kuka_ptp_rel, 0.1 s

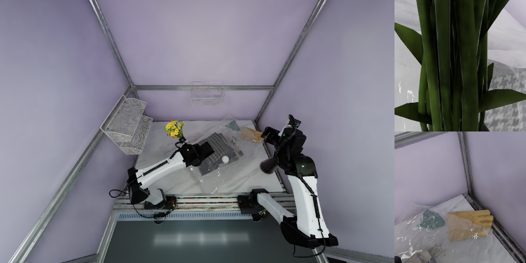R joints 2 51 79 -49 23 18, 262 -357 415, 87 -36 -33, -43 -89 -15, 93. L joints -60 85 84 -69 -41 -94, 251 90 258, 70 9 -71, 50 -77 39, 29. Camera -122 71 901, 63 -1 -78, -1 -100 0

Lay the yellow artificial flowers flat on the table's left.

R: PTP_REL {A1 -1.60, A2 -1.18, A3 -1.51, A4 0.16, A5 -1.04, A6 -0.56}
R: GRIP(93.6)
L: PTP_REL {A1 0.12, A2 -1.48, A3 -1.26, A4 -0.59, A5 0.73, A6 -1.05}
L: GRIP(0.0)
